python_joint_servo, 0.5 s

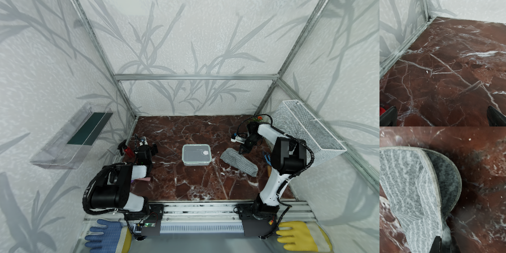R joints -6 115 85 -70 -14 -56, 334 -299 53, -16 27 -95, 72 -63 -30, 8. L joints 1 89 21 42 -21 -5, 369 366 79, 84 35 -42, 36 -93 -6, 95. Camera -51 59 801, 64 0 -77, 0 -100 0
right.servo_j([-0.109, 2.013, 1.483, -1.229, -0.251, -0.985])
right.gripper.move(0.008)
left.servo_j([0.009, 1.557, 0.374, 0.732, -0.368, -0.093])
left.gripper.move(0.095)

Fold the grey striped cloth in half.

right.servo_j([-0.106, 2.018, 1.485, -1.255, -0.249, -0.991])
right.gripper.move(0.000)
